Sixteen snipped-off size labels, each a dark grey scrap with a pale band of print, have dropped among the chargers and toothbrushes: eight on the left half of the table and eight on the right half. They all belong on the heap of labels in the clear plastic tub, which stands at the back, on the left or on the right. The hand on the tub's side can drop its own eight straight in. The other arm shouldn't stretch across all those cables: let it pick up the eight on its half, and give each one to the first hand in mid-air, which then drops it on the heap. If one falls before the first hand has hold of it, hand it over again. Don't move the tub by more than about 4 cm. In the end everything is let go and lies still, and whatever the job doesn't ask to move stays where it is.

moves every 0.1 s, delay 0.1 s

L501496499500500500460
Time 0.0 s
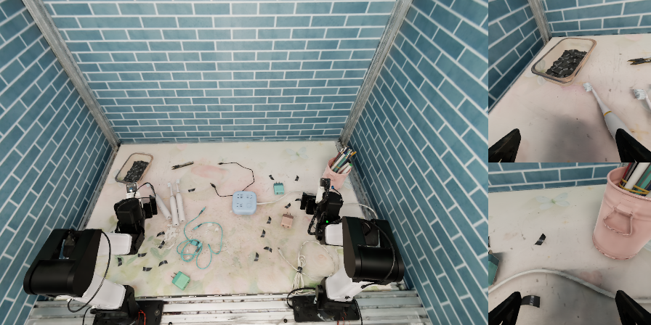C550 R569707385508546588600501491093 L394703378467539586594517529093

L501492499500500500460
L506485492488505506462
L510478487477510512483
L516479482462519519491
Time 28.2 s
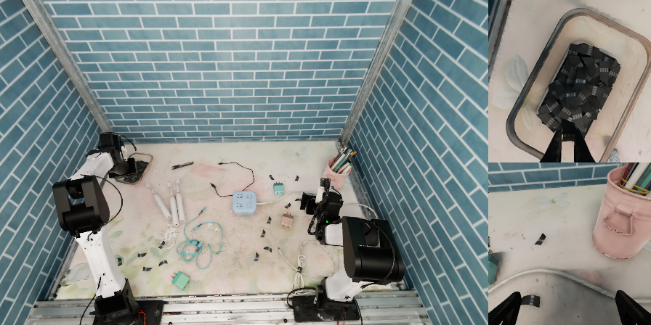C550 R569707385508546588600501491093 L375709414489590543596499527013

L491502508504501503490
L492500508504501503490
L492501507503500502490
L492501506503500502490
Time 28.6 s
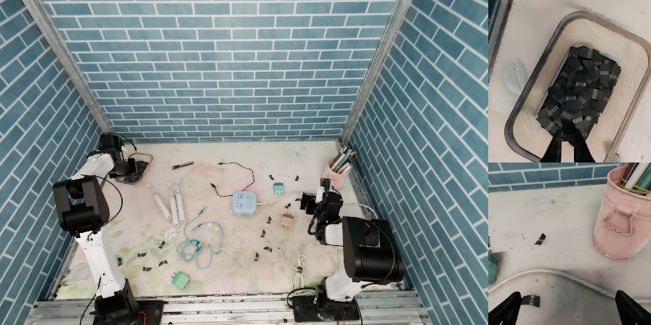C550 R569707385508546588600501491093 L374709414489589544596499526013

L492501506503500502490
L493501505502500502490
L495501503
L497501501
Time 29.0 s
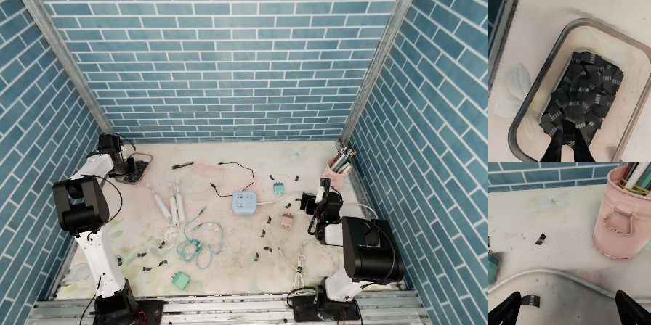C550 R569707385508546588600501491093 L373710415488588546596499526013

hold
hold
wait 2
L500495500500500500524
L500490500500500500524
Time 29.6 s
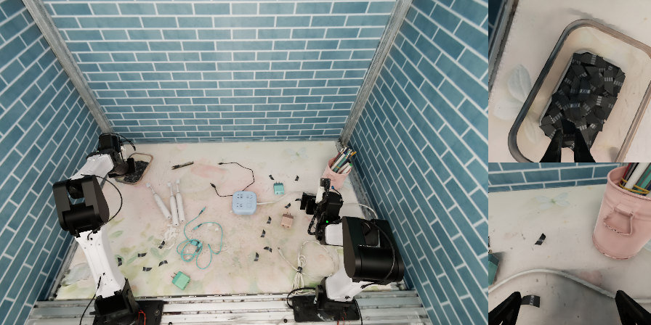C550 R569707385508546588600501491093 L373710416488588546597500526017

L505474492499502501520
L510457484498503501500
L525454461491511503500
L539450441487518505500
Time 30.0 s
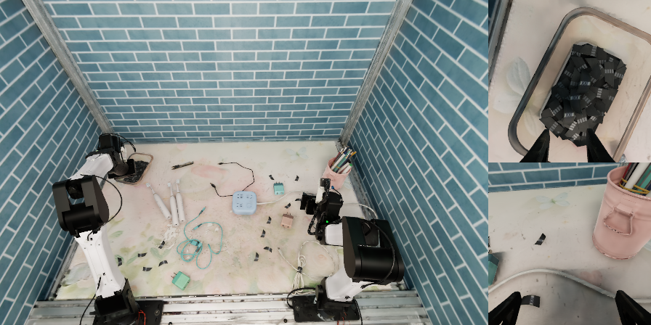C550 R569707385508546588600501491093 L374708411489591541597501524036

L549459425483525506500
L557477415478529506500
L556495411475530504500
L553504410474530503500
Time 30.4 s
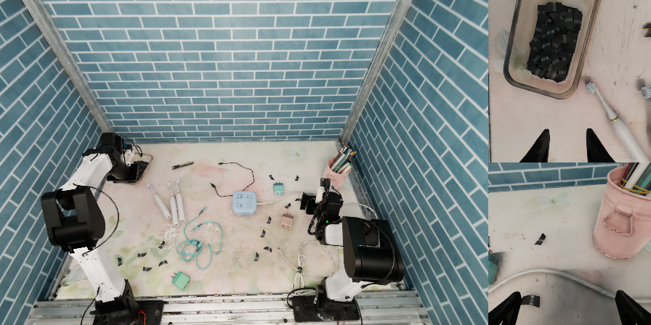C550 R569707385508546588600501491093 L390699390494596528600507497036

L551507409476529502500
L551505411479527500500
L550508413483524499500
L548511416486520498500
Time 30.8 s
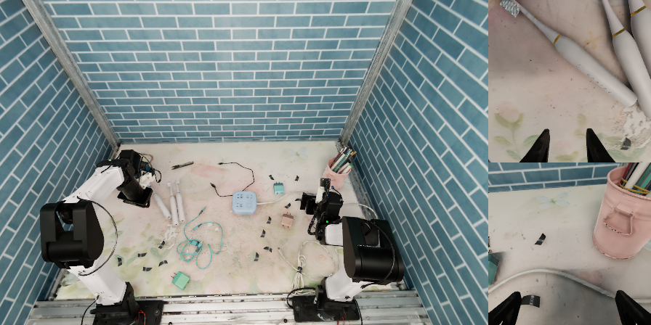C550 R569707385508546588600501491093 L406704364498600506595504468036

L543517424491513499500
L539521433495506498500
L529524454
L520526473501497498500
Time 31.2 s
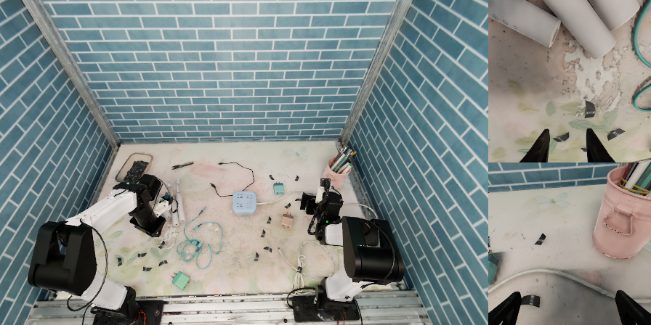C550 R569707385508546588600501491093 L419713341497600495588500453036

L512521491503496498500
L508517498503496498500
L506510501503497498500
L505507499501498498500
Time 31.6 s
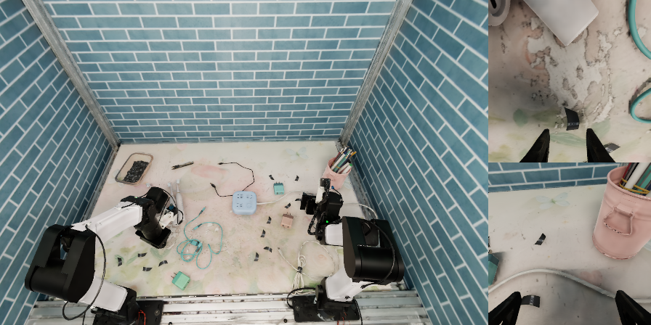C550 R569707385508546588600501491093 L421719340498600499590501455036

L504504496
L503501494
L503501493497499499500
L503500491497499499500
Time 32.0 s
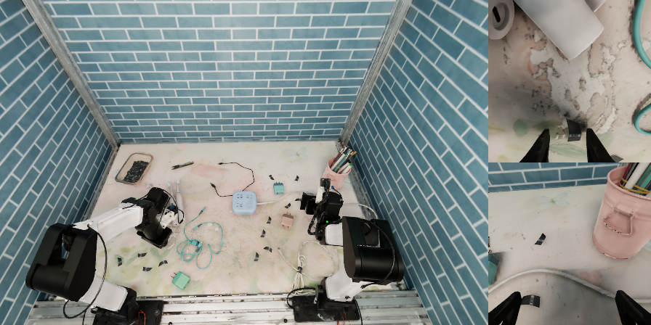C550 R569707385508546588600501491093 L421720341498600501590502456036

L503500491497499499500
L502499491497499499500
L502499493
L501498496
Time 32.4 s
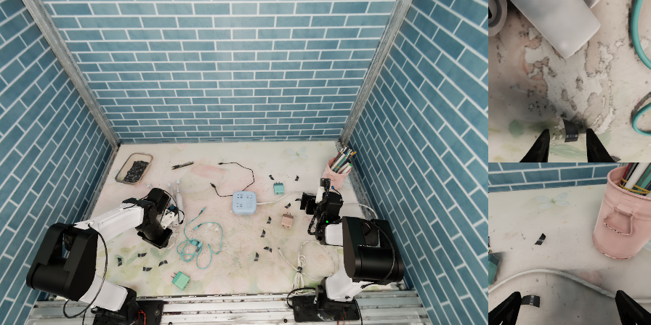C550 R569707385508546588600501491093 L421721340499600499590500456036

L501498497
hold
hold
hold
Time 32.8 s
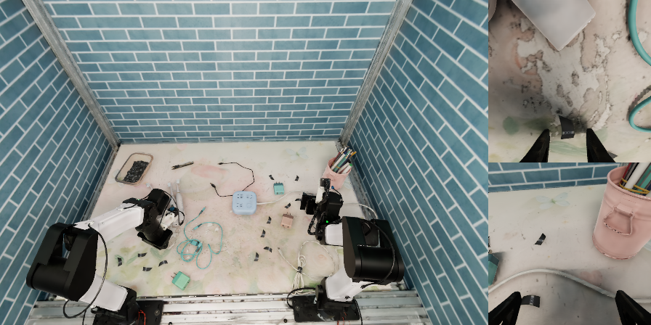C550 R569707385508546588600501491093 L422721339499600497590499457036

L500499502
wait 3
L499502500499500501500
L499505498498500501500
L499508497496500501500
L498510496495500502500
L498512494494500502500
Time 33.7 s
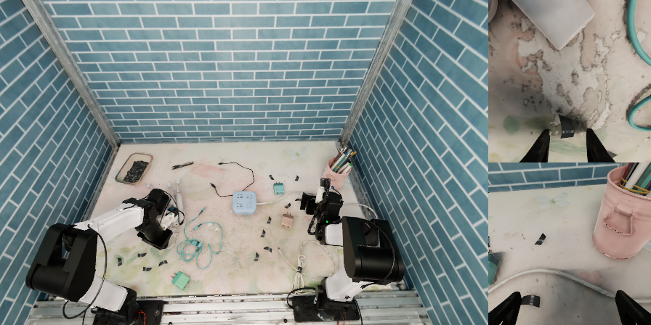C550 R569707385508546588600501491093 L422721338499600497590499457036

L498512494494500502500
L498510495495500502464
L498510495495500502464
L499510494495500501485
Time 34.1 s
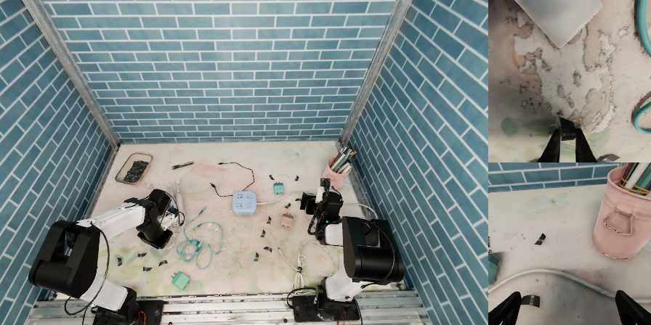C550 R569707385508546588600501491093 L421722338498600496590500457013

L499510494495500501488
L499510494495500501488
L499510494495500501488
L500506496497500500490
L501502498499500499490
L501494500501500499490
L502486502503500498490
L498469508504499499490
L495454514503499499490
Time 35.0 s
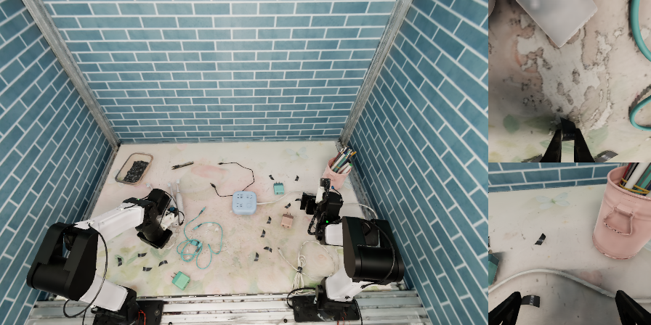C550 R569707385508546588600501491093 L421719338499600498590500457013

L485448535506494501490
L475448550510489502490
L466460559512484503490
L462471563513482503490
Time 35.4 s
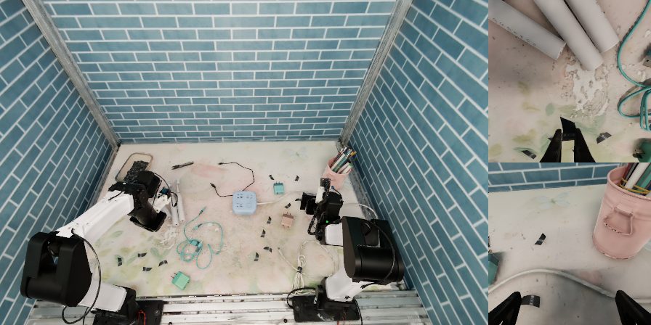C550 R569707385508546588600501491093 L418703350501600509594502465013

L460482568514480503490
L459485575517478502490
L458486583520478501490
L458487587522478499490
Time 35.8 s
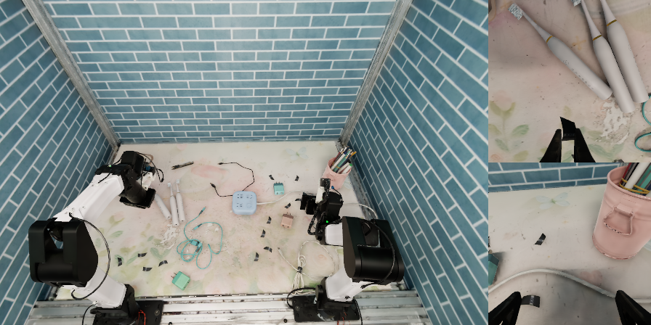C550 R569707385508546588600501491093 L405696372496597523599507488013

L457491589522479498490
L457493590522480498490
L457497591521482497490
L457500591520484497490
